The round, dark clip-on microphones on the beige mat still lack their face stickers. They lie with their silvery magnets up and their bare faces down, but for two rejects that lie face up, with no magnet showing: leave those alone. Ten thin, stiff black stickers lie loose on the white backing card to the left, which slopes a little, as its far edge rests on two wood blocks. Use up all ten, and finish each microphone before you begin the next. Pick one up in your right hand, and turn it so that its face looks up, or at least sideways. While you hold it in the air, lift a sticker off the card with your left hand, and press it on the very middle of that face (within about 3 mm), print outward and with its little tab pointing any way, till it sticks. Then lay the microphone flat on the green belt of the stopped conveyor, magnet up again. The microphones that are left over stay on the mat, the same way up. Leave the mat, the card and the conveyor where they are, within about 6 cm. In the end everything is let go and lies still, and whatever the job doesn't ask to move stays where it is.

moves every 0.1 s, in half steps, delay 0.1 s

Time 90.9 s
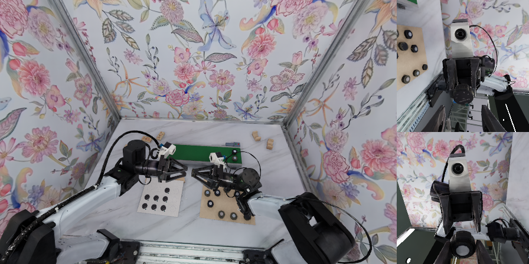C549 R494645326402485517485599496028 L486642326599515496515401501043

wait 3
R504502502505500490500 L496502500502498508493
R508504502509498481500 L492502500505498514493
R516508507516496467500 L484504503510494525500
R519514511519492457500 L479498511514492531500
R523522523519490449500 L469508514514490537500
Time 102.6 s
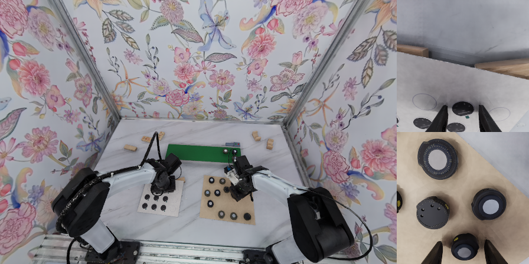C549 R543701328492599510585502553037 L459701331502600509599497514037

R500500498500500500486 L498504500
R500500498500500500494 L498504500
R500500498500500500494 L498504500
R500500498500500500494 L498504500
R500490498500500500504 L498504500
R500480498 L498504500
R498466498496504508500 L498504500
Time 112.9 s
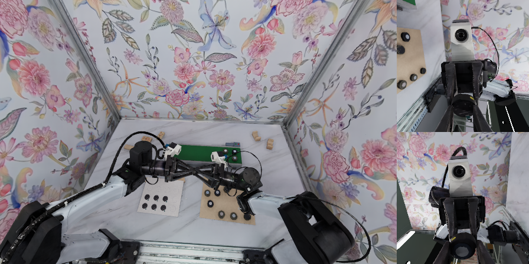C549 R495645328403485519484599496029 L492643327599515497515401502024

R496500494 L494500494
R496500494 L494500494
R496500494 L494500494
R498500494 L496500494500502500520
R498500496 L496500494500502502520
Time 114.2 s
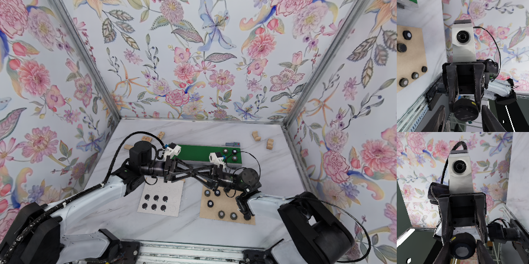C549 R493645326403485517484599496029 L491644326599516496516401502043

L484496501
L484496501
L484498499
L482498499
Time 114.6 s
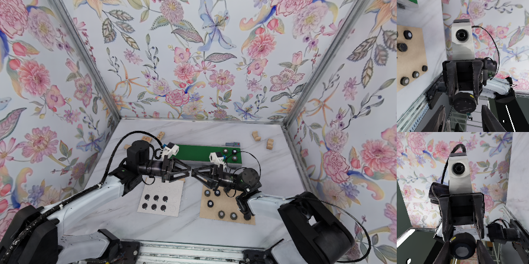C549 R494645327403485517484599496029 L489643326599516496516401501043

L482498499
L484498499
L490500499
L494502498
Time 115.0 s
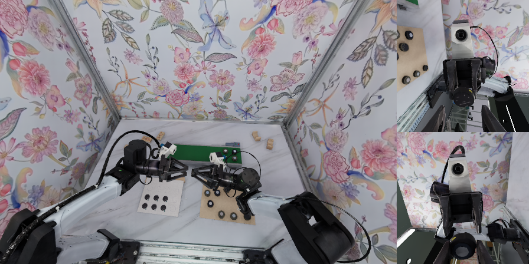C549 R494645327403485517484599496029 L487642326599516496516401501043

hold
hold
hold
R504502502505500492500 L494500500502500506493
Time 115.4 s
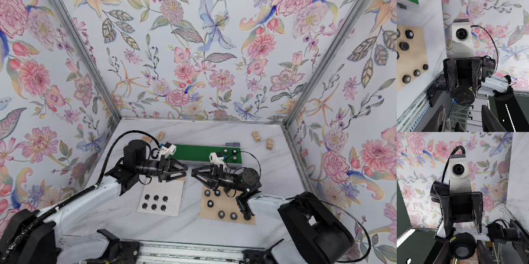C549 R494645327403485517484599496029 L486643326599516496516401501043

R508504502509498481500 L490502501505498514493
R516506505516496467500 L482504501509496523500
R518508505519492457500 L476514499510492531500
R525518513519490449500 L466536498508488540500
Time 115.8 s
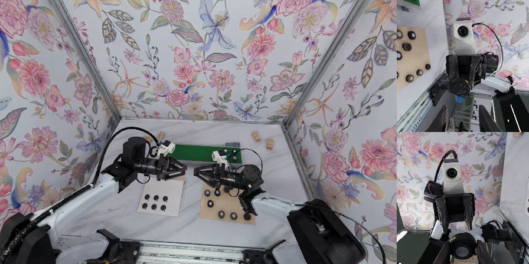C549 R497643329402494519495600504029 L485640326597522497522403496037

R529540516515488443500 L460556496505488546500
R538562524506488440500 L452574495501486550500
R544572525500486438500 L449582493501486550500
R548574527498486438500 L445590489499486550500
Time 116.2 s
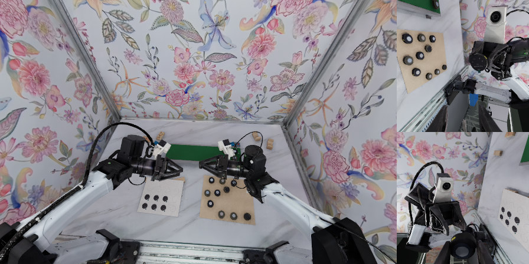C549 R503643337404517521521596516029 L479646325591541503541409494037

R550580529494486438500 L445594489499486550500
R537572510491486454500 L457576493498490538500
R537570510489488455500 L459584492496490538500
R541566516489488453500 L457594489494490540500
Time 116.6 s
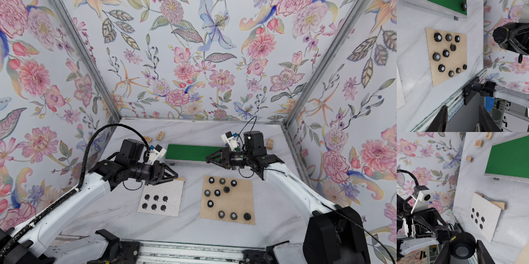C549 R510651344411541519545588518029 L474653325583555508556417493037

R531546518492490464500 L463584488494490534500
R538548524494492460500 L461590484492490539500
R540554524491490456500 L459594484492490541500
R529542520492492464500 L467582484492492535500
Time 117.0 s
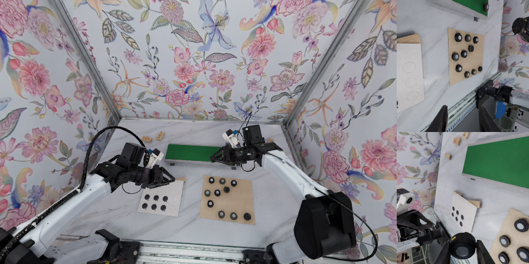C549 R515657351421559518561576520029 L469662324574567511568426496037

R536546526490492463500 L465590484490490539500
R540554524487492457500 L463594484490490541500
R531542520488494467500 L467586484490492535500
R535552522488494463500 L463596484488490539500
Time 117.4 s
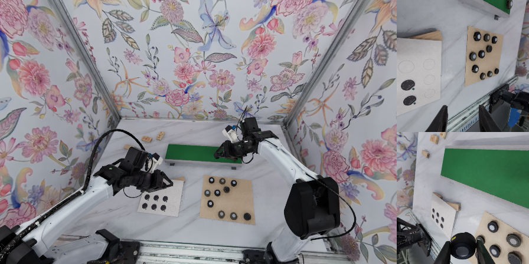C549 R520662359434573517575563522029 L466670323563576512577436499037

R539558522487494457500 L463602484489488543500
R529546520488494467500 L469590484488490537500
R531554522488494463500 L467594488488488539500
R535562520487492457500 L464596494490486541500
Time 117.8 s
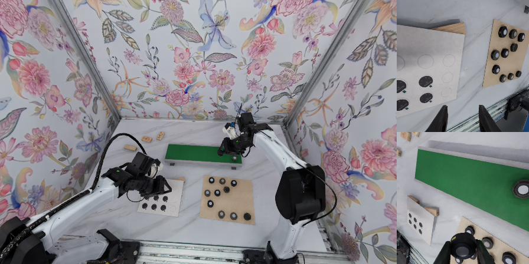C549 R525667365447583517584550523029 L464679321553584511585447502037

R527550514488494465500 L469584492492488535500
R527560514488494463500 L469580492492488537500
R522562507488492463500 L472570496494488536500
R515556509488492467500 L476566495494488534500
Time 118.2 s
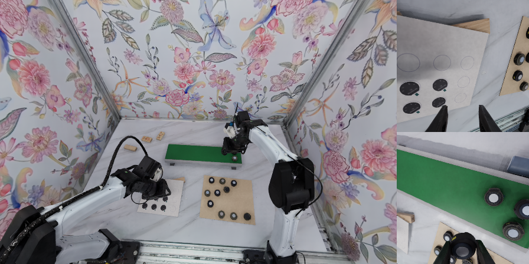C549 R531675372465592516592531523029 L461688321539592510592461505037

R510556501490492465500 L476558495494488536500
R508550496490492465500 L476546497496488536500
R505544492490492467500 L478540499498488534500
R502536492490494475500 L478530499498488528500
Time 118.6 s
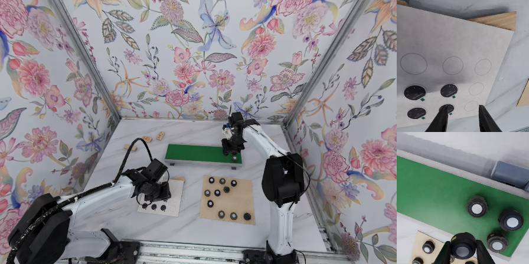C549 R533681375479597515595516526029 L461693320528596509596471507037

R501534488491496479500 L476526497498488530500
R501532484489496481500 L476526493496488534500
R499532486491496481500 L476528493494490536500
R495528484489496485500 L473526492494490532500
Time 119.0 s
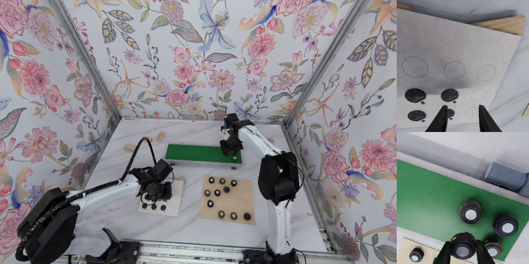C549 R534685376489598516596506527029 L461695321520597510597479509037

R493528484489496491500 L469526490496488532500
R493528484490496495500 L469524488496488534500
R491526485490498497500 L471524488496490530500
R491528485490498499500 L469522490495492524500
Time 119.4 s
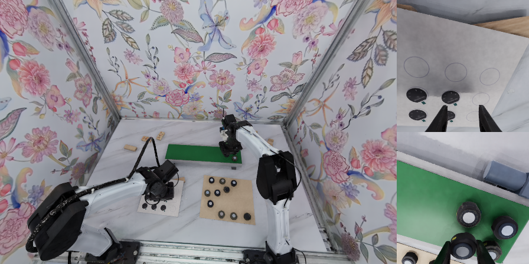C549 R535686376494599516596502528029 L462696322511599510599488511037

R491528483490498499500 L467518488495492520500
R489528481488498499500 L469518488495494518500
R491528479488498499500 L471518490497494518500
R491530477486498499500 L473516490497494518500
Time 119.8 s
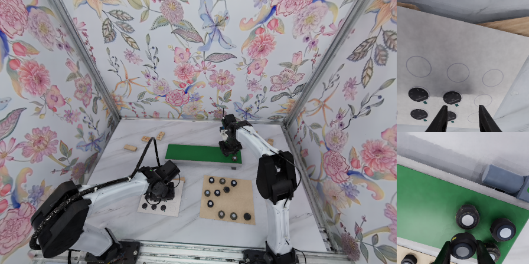C549 R535686377494598517596501528029 L461697322508599510599491512037

R491530477486498499500 L477514489497496514500
R491526477486498499500 L483510491497498510500
R493518478490498499500 L490506495498498506500
R497512482490498499500 L494506496
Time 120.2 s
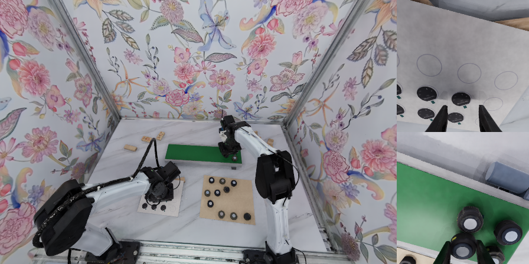C549 R534688376495599515596500529029 L458698321501600509599497514037

R497512484492500500500 L498504496
R499510490 L500502496
L500502496
R500494502
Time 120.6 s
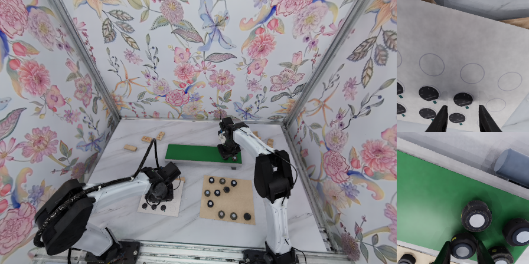C549 R534690374496599511596501529029 L458698321501600509599498514037

R500494502
R500494502
R500494502
R500494502
R500494502
R500494502
R500494502
R500494502
R500494502
R500494502
R500494502
R500494500502498500514 L502502502
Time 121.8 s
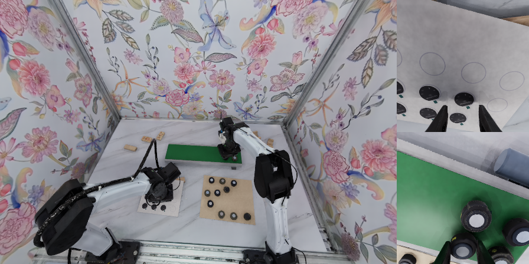C549 R534690374495599511596502529029 L457699320500600509599498514037

R500492500502498500512 L502506502
R502482500506504502508 L502506504
R504470500514510501500 L502508504
R507452490524518505500 L502506506
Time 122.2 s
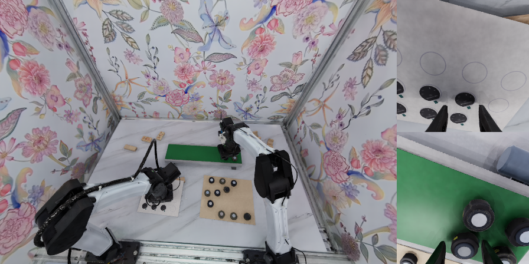C549 R534691372494599509596503528041 L457699320500600508599499514037

R507434490537524510500 L502506506
R509426477545528513505 L502506506
R508426473549528515505 L502506506
R503448490541522510500 L502506506
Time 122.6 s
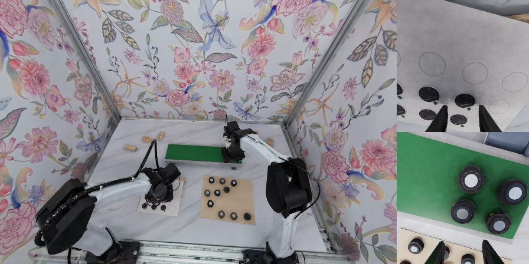C549 R536683362491597522598506516045 L457700320500600508599499514037

R503464488533520508500 L502506506
R507480480526520506500 L504504506
R514492461518520505500 L504504506
R513500457512522501500 L502504506
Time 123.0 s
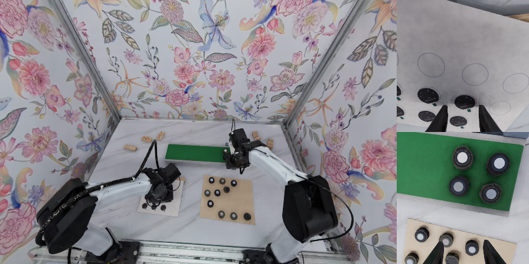C549 R539682353489595530599509508045 L457700320500600508599499514037

R510512465508522500500 L502504504
R510526465502520498500
R512546471492524495500
R511548483490526493500 L500504500
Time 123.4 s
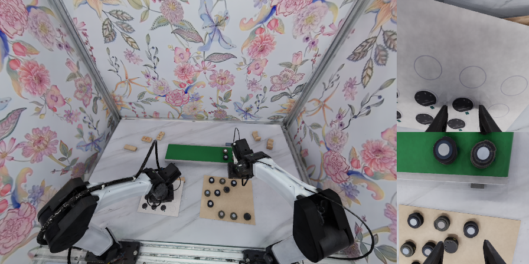C549 R540685344491596528600509499045 L458701321501600509599498514037

R508536498494520492500
R508546498489522491500
R508552496487522491500
R506546498489518491500 L500502500
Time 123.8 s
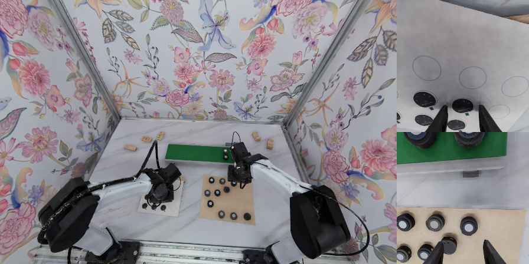C549 R541690342494597523599508488045 L458701321501600509599498514037

R506540500489516491500
R506534504491514491500 L500504500
R506530504493512488500
R504526506495508490500 L500502502
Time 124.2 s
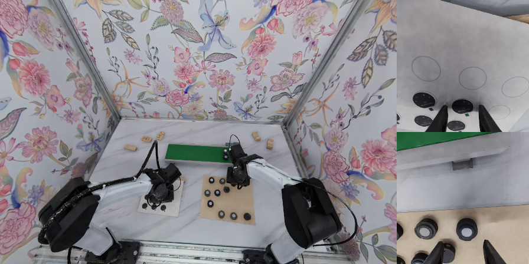C549 R541695340497599516598506480045 L458701321501600509599498514037

R503520510497504490500 L500502502
R503516512497502490500
R503516514499500490500 L500502502
R503514516499500490500 L500504502
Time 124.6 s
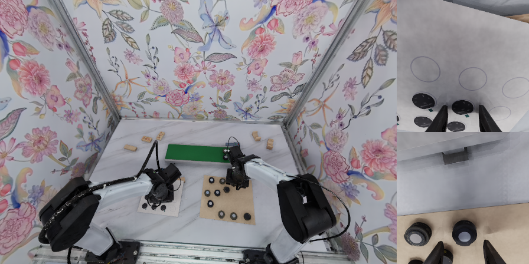C549 R541699339499599512597504477045 L458702321501600509599498514037

R503512516502498492500 L500504502
R501512518502498492500 L500506502
R501508516502498492500 L500506502
R501506518502498492500 L500506502
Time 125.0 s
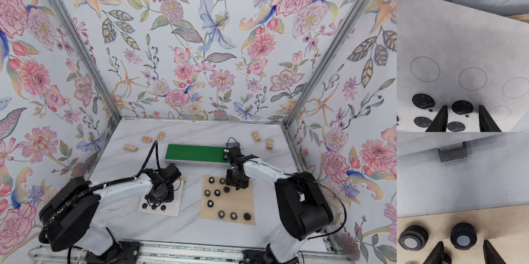C549 R541700339500599511597503477045 L458702321501600509599498514037

R501504518504498492500 L500506502
R501502518504498492500 L500506502
R503502516504498492500 L500506502
R503502514504500494500 L498504500
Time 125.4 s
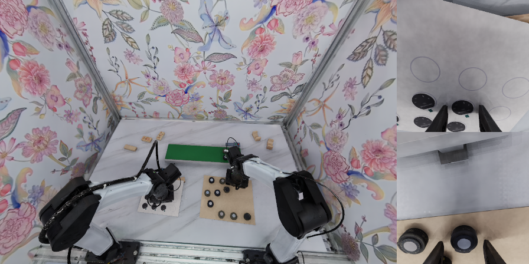C549 R541701340501599511597502477045 L458702321501600509599498514037

R502502508 L498504500
R502500506 L498504500
R498500504 L498504500
R498500504 L498504500
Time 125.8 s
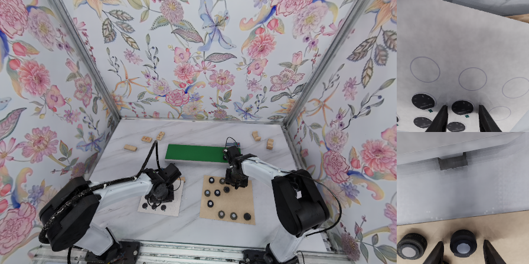C549 R542701341503599511597499477045 L458702321501600509599498514037

R498500504 L498504500
L498504500
L498504500
L498504500
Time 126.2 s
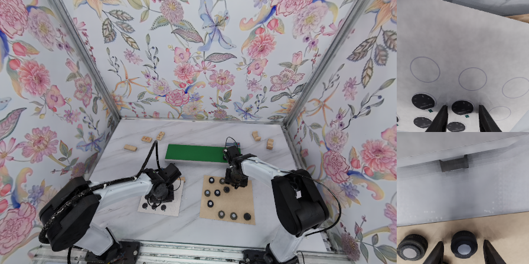C549 R542701341503599512597499477045 L458702321501600509599498514037

L498504500
L498504500
R500500500500500500477 L498504498
R500500500500500500477 L498504498
R500500500500500500488 L498504500
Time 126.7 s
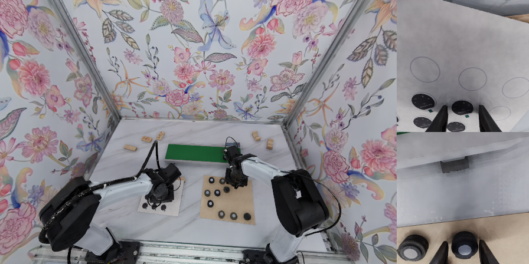C549 R542701341503599512597500477028 L458702321501600509599498514037

R500500500500500500495 L498504500
R500500500498500500495 L498504500
R500500500498500500495 L498504500
R500490498498500500505 L498504498
R502480494 L498504500
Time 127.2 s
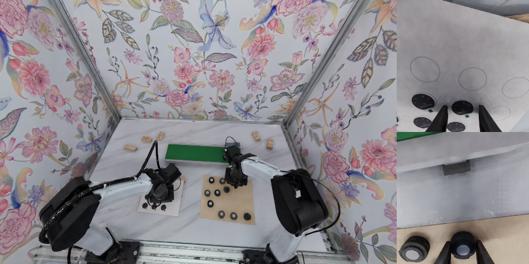C549 R541701342503599513597500477028 L458702321501600509599498514037

R500466492501498510500 L498504500
R498454492501498520500 L498504500
R489438489504496536500 L498504500
R481424487507494548500 L498504500
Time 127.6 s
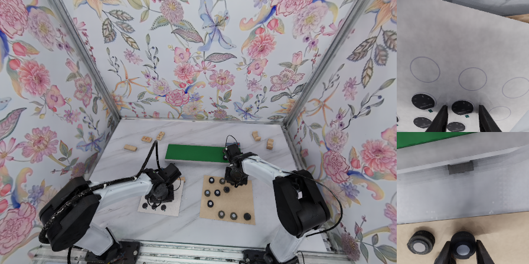C549 R541698342499599513597504477028 L458702321501600509599498514037

R469418480509492554500 L498504498
R456418471507490556500 L498504498
R444424461506488558500 L498504500500500500483
R437426458506486560500 L498504500500500500483
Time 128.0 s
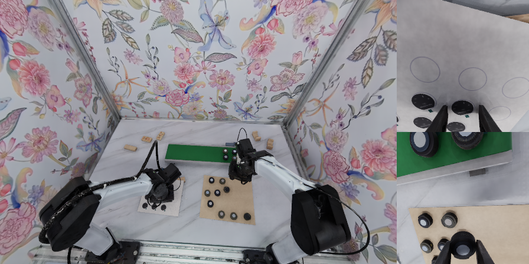C549 R537684343473594521592532479028 L459702321502600509599497514029

R433428456508486560500 L494506498500500502491
R429424460510488560500 L494506496
R426422466512488561500 L494506496
R422420471514488563500 L494506496
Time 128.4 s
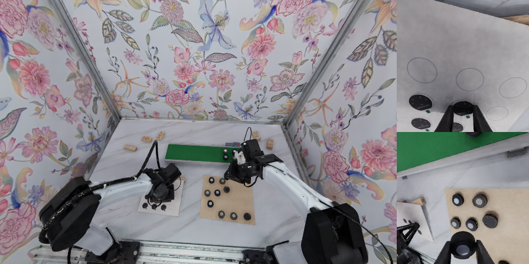C549 R529674338449583523582555484028 L459702321502600509599496514024

R420420471514488565500 L494504496498500504506
R420418473516488565500 L494504496
R414414471516486565500 L494498494
R412412471518486565500 L492492495
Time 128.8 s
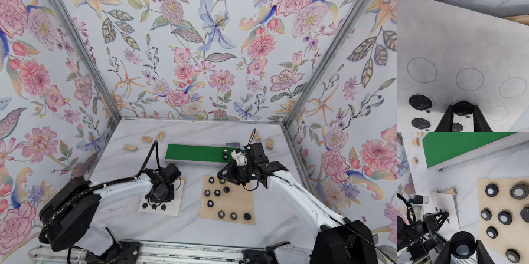C549 R519666334429565525565575488028 L459702321502600509599496514024

R412410471516486567500 L492480495
R414408471516486567500 L494468492
R422408475516486567500 L494456492500502494500
R431408478518486569500 L498444494501502482500
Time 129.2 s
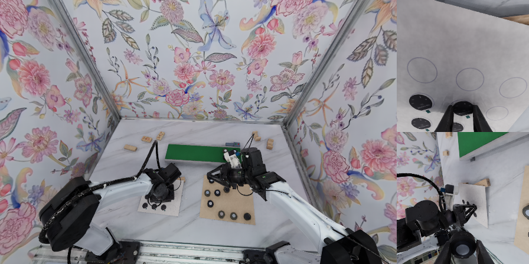C549 R508660331414546524545589490028 L458702321502600509599497514024

R443414481518488569500 L504426496504506466500
R453416481518488569500 L510420493503508454500
R461422484516488567500 L515414489503512450500
R471426484514488567500 L525408490503516448500
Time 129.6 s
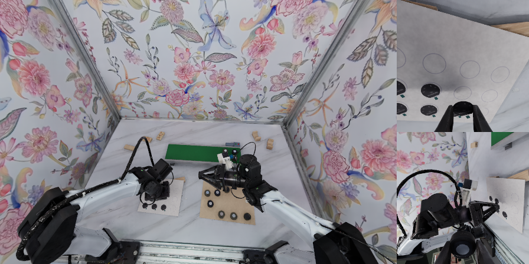C549 R500655329405520523518598491028 L457693322517598511597482514024

R479426481516490559500 L533400490505518446500
R487426477517492555500 L537394490505520444500
R490426475521494541500 L542388491507520443500
R496436474522496529500 L548380495508520441500
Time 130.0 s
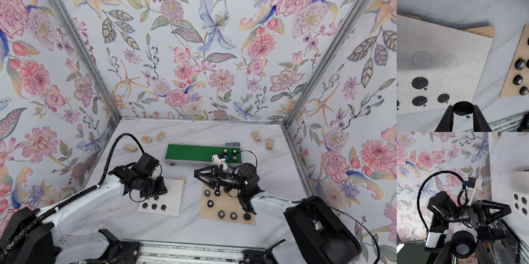C549 R495652329402498521495599487028 L460682322540591512590458510024

R501444478521498519500 L554372501510520439500
R501460482517500511500 L558364504512520437500
R501472484514500507500 L560362504512522435500
R501474486514500507500 L562360506512522433500
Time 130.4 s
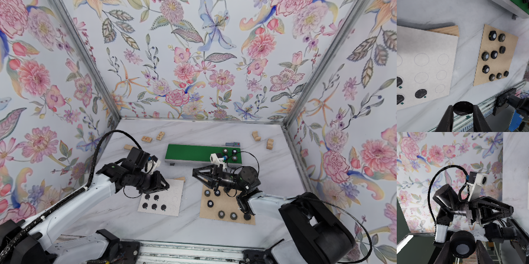C549 R494648328402490519488599490028 L464671323562578509578438506024

R503474488514502507500 L565360508514520433500
R503474488514502507500 L563366508514520437500
R503476488514502505500 L555378507513516447500
R505476488514502505500 L549388507509514449500
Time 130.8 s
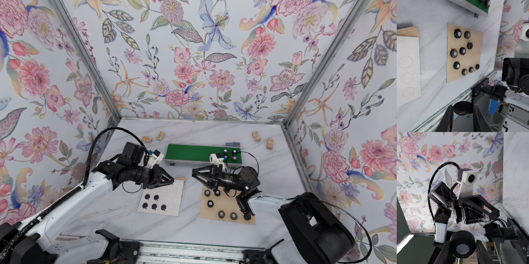C549 R494647328402490519488599491028 L471659324580560506560420501024

R505478490512502505500 L545400507507514451500
R505484492510500503500 L540410506507512455500
R502492494506500502500 L534418502508512461500
L530428498506512460500
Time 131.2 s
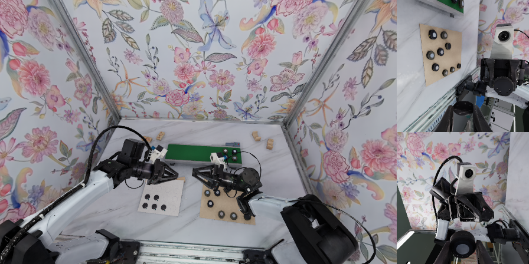C549 R494645327403486519485599495028 L477652326589545503545411500024

L526440494501512458500
L526448492497512458500
L520446493502512466500
L520442495504512466500
